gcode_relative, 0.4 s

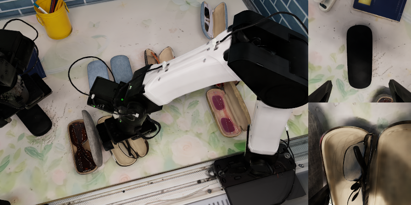R 155 6 26, 4 27 -96, 25 -93 -25, 89. L 276 231 99, 28 16 -94, 50 -87 0, 88. Camera -143 -11 694, 50 -12 -86, -25 -97 -1

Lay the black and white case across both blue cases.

T1 G91 G1 X-0.6 Y0.1 Z-0.5 A0.0 B0.0 C0.0 S85.0
T2 G91 G1 X0.0 Y0.0 Z0.0 A0.0 B0.0 C0.0 S88.8
